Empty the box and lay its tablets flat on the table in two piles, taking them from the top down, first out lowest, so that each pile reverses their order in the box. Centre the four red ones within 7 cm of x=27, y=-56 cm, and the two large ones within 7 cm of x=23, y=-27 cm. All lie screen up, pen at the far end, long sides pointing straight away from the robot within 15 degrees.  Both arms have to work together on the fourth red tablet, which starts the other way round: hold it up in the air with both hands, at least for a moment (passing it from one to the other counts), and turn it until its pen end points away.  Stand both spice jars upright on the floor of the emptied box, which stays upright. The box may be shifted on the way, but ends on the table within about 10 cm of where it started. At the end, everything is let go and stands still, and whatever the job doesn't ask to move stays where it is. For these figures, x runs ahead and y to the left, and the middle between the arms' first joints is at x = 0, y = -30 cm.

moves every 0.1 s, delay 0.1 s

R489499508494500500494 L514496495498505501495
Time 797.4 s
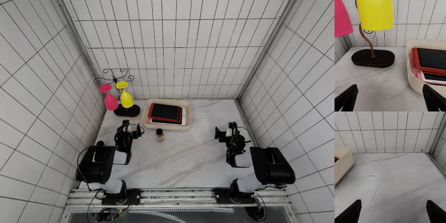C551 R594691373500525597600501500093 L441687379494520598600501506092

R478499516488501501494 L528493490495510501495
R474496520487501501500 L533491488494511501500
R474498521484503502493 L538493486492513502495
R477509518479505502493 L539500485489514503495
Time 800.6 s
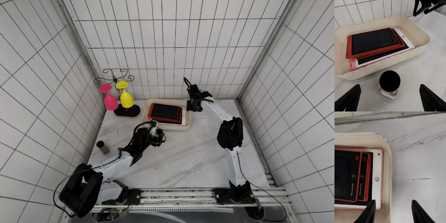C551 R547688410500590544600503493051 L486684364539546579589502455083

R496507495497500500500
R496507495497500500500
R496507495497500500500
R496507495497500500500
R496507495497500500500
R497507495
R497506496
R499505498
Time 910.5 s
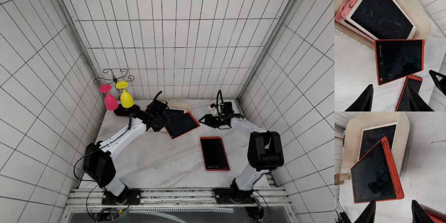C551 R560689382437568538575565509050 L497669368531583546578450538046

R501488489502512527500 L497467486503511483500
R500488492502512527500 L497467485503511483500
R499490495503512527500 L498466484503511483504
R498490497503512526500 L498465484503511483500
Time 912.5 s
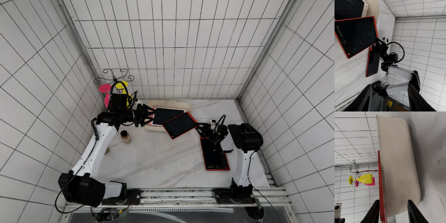C551 R551701385426516565509599487039 L486639359581547534543412518049

R498492500505499501500 L502492492503503498500
R498493500504499501500 L502492492503503498500
R498493500504499500461 L502492492503502498500
R498495499504499500461 L502492492503502498500
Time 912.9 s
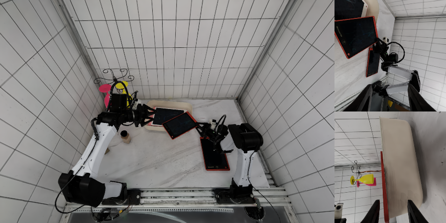C551 R551700385426513566508599489018 L487639359582547534543412518049

R498497499502499500482 L502493493502502498500
R499511495497499498500 L502494494502502498500
R499510495498499498500 L502495495502502498500
R499509495499499497500 L502495495
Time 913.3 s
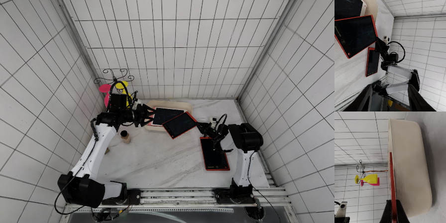C551 R551697386426510566506600492005 L487638358582546534543411517049

R499500493499499497496 L502496495
R499492491499499497496 L502496495
R499486490499499497496 L501496495
R498483490500498497496 L502495495
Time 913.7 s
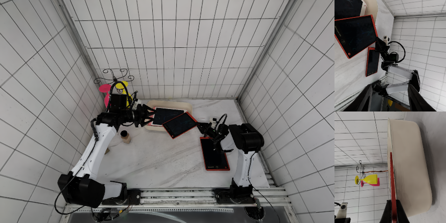C551 R551696386426511567506599490005 L487638358582546534543411517049

R498484491502498497496 L502494495
R497483493503498498496 L501494495
R497481493504498498496 L501495495
R497479494505497499496 L502495495
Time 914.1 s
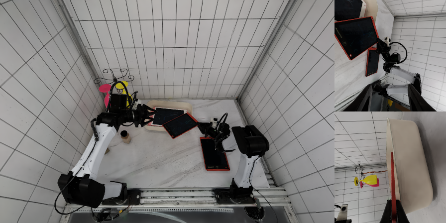C551 R552695384427516566507599485005 L487638358582546534543411517049

R497476494506497499496 L502495495
R497476494507498499496 L501495495
R497478494507498499496 L501495495
R497480495507498500496 L502495495
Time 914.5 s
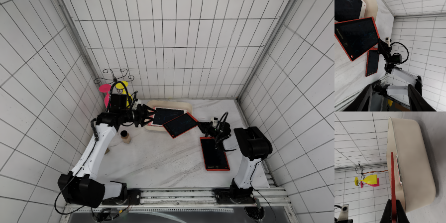C551 R552692383427516566508598485005 L487638358582546534543411517049

R497483496507497500496 L502495495
R497484496507497500496 L501495495
R496484496507497500496 L501495495
R497484496507497500496 L501495495
R497484496507497500496 L502495495
R496484496507497500496 L502495495
R497484496507497500496 L501495496
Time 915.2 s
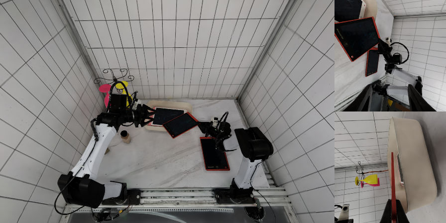C551 R552692383427516566508598485005 L487638358582546534543411516049

R497484497507498500496 L501496496
R497484496507497500496 L501496497
R497484496507497500496 L501496497
R497484496507497500496 L501496497
R497484496507497500496 L501496497
R497484496507497500496 L501496497
R497484497507498500496 L501497497
R497485498506498500496 L501498498
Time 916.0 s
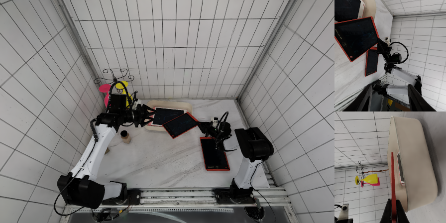C551 R552690383426515566508599486005 L487637357583545534542411515050

R498490499505499500496
R498494499503499500496
R498495499
R498496499
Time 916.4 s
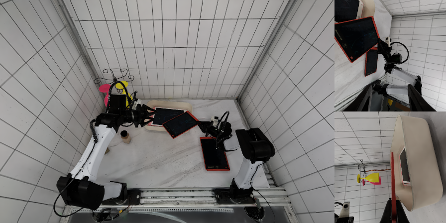C551 R551689383426514566508599489005 L487637357583544534542410515050

R498496499
R498496499
R498496499
R498496499
R498496499
R499496500
R500497500
R500498500
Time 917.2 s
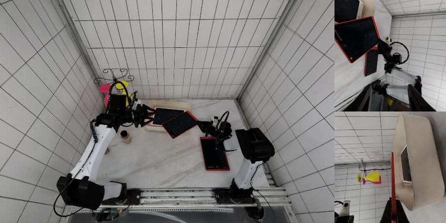C551 R551688383426513566508599490005 L487637357583544534542410515050

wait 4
R497486493501496501496
R495473485501491501496
R493467481501489502496
R492468476500487502496
R491478473496486502496
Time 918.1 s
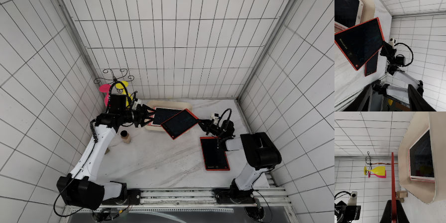C551 R548675378419506559507600499005 L487637357583544534542410515050

R492486474493487501496
R492486471493486502496 L503505499500503496500
R492484470493486502496 L506510498501506491500
R492486472492487502496 L508512497501508489500
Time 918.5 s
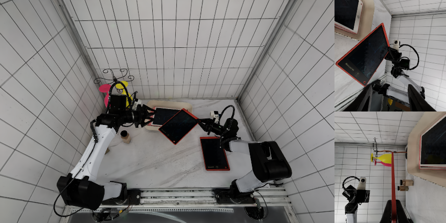C551 R546667370413504548506600502005 L488638357584543532541410514050

R492484472492487502496 L508508497503508487500
R492482472491487502496 L509501498506509485500
R491483474491487502496 L509499498506509485500
R491481477491487502496 L509497499507509486500
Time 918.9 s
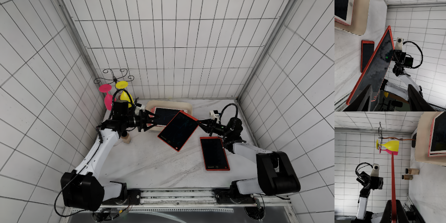C551 R544658361407502537504600504005 L490645355591533525531406513050

R492481483492488502496 L507495500507508487500
R494481488492490502496 L506496501506507489500
R495482491493492501496 L505498501505506490500
R496485493493494501496 L504498503504504492500
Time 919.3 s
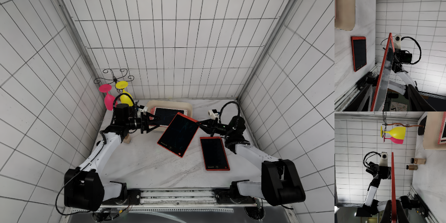C551 R541651354403500524502600504005 L493646354596520518519402507050

R497489496493495501496 L503499503502503494500
R498495500493497501496 L503500503502503494500
R499499503493499500496 L504503503502504493500
R499500505493500500496 L505507502501505493500
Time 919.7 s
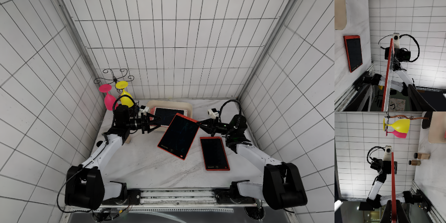C551 R541648351402500520501600504005 L494646353598514516513401504050

R499499506494501500496 L505507502501505492500
R499499506494501500496 L505503502503505492500
R500498506495501500496 L504500502503504493500
R500498506495501500496 L503496502504502495500
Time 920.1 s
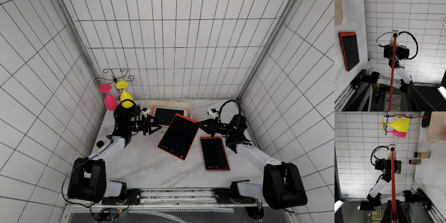C551 R541649351402500520501600502005 L495651354599506511506400505050

R500498506495501500496 L502494501503501497500
R500498506495501500496 L501495501
R500498506495501500496 L501499502
R500498506495501500496 L501501503
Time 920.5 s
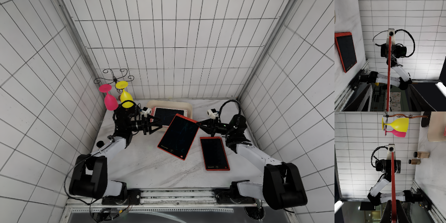C551 R541649351402501520501600502005 L495649353600503509503400501050

R500497506495501500496 L501502503
R500498505496501500496 L501502504
R500500504496501500496 L501502504
R500501504496501500496 L501503504
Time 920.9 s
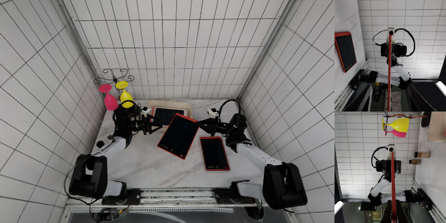C551 R540648352402501520501600501005 L495648353600503509503400501050

R500500504496501500496 L501503504
R500500504496501500496 L501503504
R500500504497501500496 L501503504
R500500504497501500496 L501503504
R500500504497501501496 L501503504
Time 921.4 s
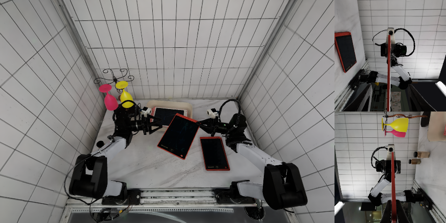C551 R540648352402501520501600500005 L495649353600503509503400501050

R500500504497501501496 L501502503
R500500504497501500496 L501500502
R500501504497501500496 L500499502
R500501504497501500496
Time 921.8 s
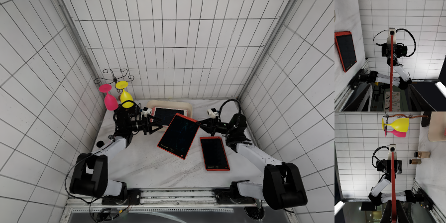C551 R540648352402501520501600500005 L495649353600503509503400502050

R500501504497501500496
R500501504497501500496
R500501504497501500496
R500501504497501500496
R500501504497501500496
R500501504
R500501503
R500501503
R500502503
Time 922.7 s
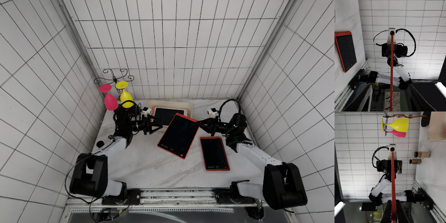C551 R540648352402501520501600500005 L495649353600503509503400502050

R500501503 L509499496501502500500
R500502503 L519499491501505500500
R500502503 L517499491501504500500
R500502502 L517499491501504500500
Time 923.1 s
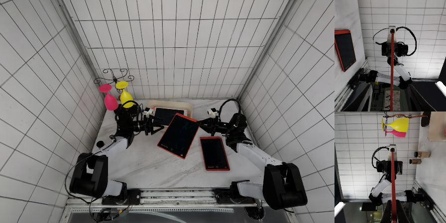C551 R540648352402501520501600500005 L499649352600503506503400502050

R500502503 L515498494502503500500
R500502503 L516498493502504500500
R500502503 L512498495502503500500
R500502502 L509497496
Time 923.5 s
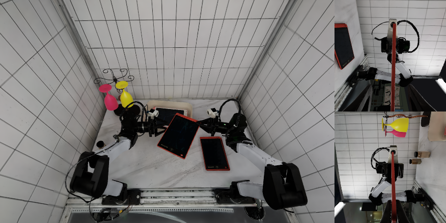C551 R540648352402501520501600500005 L504650349600503502503400503050

R500502503 L508497497502501500500
R500502503 L509497496502502500500
R500502502 L509497496503503499500
R500502502 L508497497503502499500
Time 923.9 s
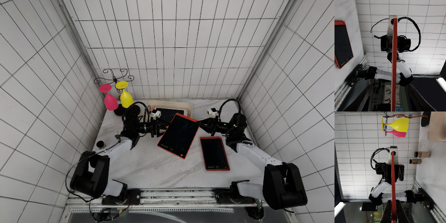C551 R540647352402501520501600499005 L506650348600503500503400503050

R500502502 L509497497503502499500
R500502502 L507496497502502499500
R500502502 L505496498502501500489
R500502502 L502496500502500500489
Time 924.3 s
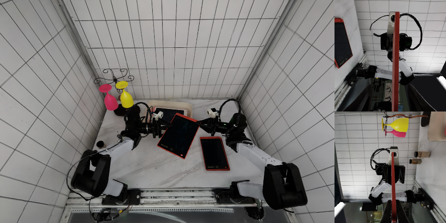C551 R540648352402501520501600499005 L509650346600503498503400502047

R500502502 L501495500502500500493
R500502502 L501496499
R500502502 L501496499
R500502502 L501496499
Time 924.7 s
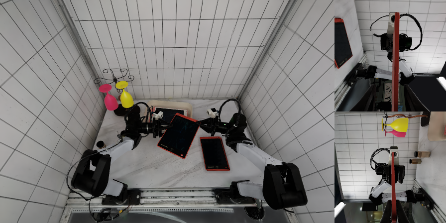C551 R540648352402501520501600499005 L509650347600503498503400503038

L501496499503501499462
L501495499503501499462
L501495499503501500485
R500498500 L501499498
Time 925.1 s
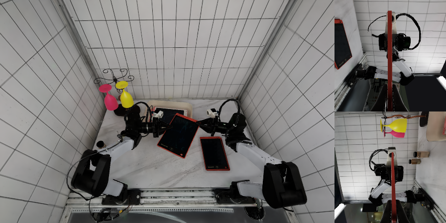C551 R540649353402502520501600497005 L509650347600503498503400502005

R500498500 L501499498
R500498500 L501499498
R500498500 L501499498
L501499498
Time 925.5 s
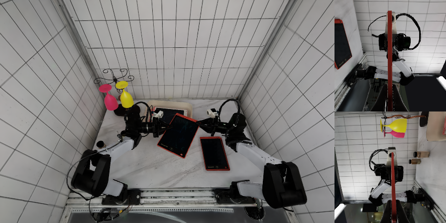C551 R540649353402502520501600497005 L509649347600503498503400502005

L501499498
L500500498
L500500498
L500500498
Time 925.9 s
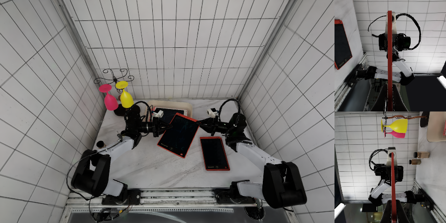C551 R541648353402501520501600498005 L509649347600503498503400501005

L500500498
L500500498
L500500498
L500500498
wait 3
